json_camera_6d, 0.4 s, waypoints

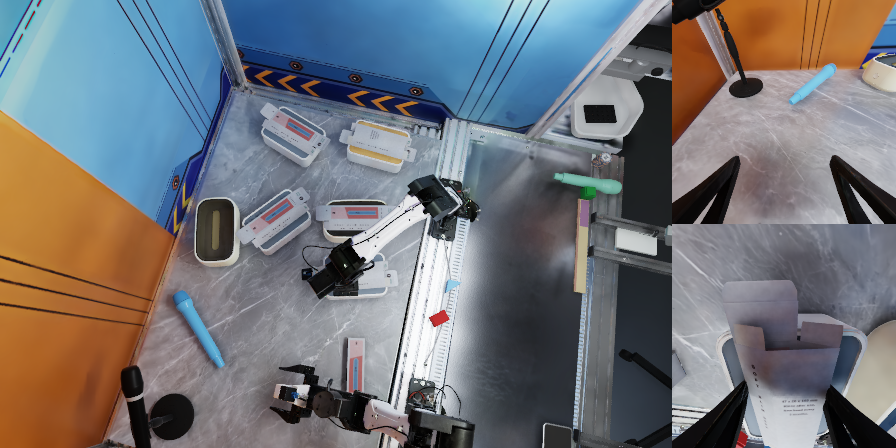R 24 150 1233, 0 26 96, -5 -96 26, 73. L -145 427 1133, -91 -6 41, 20 -93 32, 93. Camera 1299, 0 -29 -96
{"right": {"position": [0.024, 0.150, 1.233], "rotation": [-0.999, 0.047, -0.017, -0.050, -0.964, 0.262], "gripper": 0.073}, "left": {"position": [-0.145, 0.427, 1.133], "rotation": [-0.356, -0.371, -0.858, 0.205, -0.927, 0.315], "gripper": 0.093}}

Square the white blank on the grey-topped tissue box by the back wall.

{"right": {"position": [0.026, 0.142, 1.228], "rotation": [-0.999, 0.047, 0.002, -0.046, -0.974, 0.220], "gripper": 0.062}, "left": {"position": [-0.145, 0.427, 1.133], "rotation": [-0.355, -0.370, -0.858, 0.205, -0.927, 0.315], "gripper": 0.093}}
